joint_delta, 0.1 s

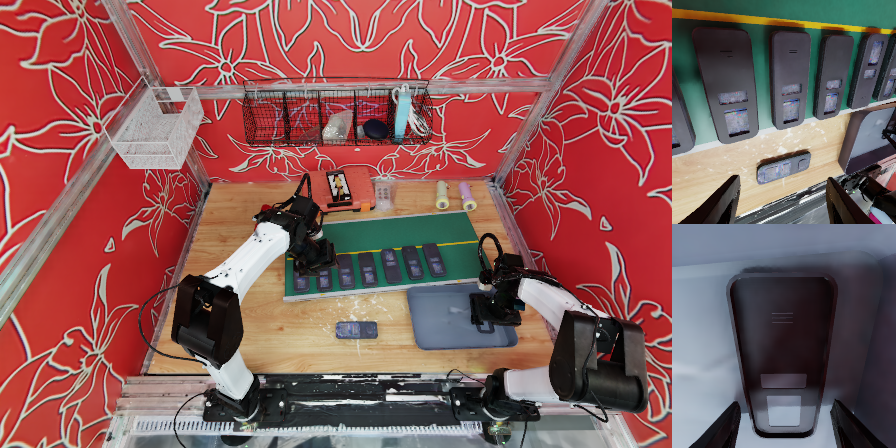R joints -10 82 40 -49 1 -8, 202 -341 16, 0 0 -100, -5 -100 0, 67. L joints -23 99 82 -61 23 -30, 306 103 136, 2 -44 -90, 8 -89 44, 61. Camera -99 63 864, 61 2 -79, 0 -100 -2

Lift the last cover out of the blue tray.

R500500500500500500459 L500500500500500500501
